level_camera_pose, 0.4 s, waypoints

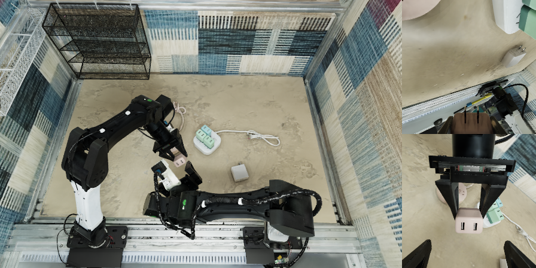R -68 775 285, -8 45 89, 82 -47 32, 80. L -72 815 353, 55 72 -43, 84 -44 32, 39. Camera 938, 1 88 48, 100 -1 0
R483694321492545589582453532080 L482704338555572457584456532039

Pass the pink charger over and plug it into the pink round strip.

R481698331489543590584455532081 L482704338555572458584456532000
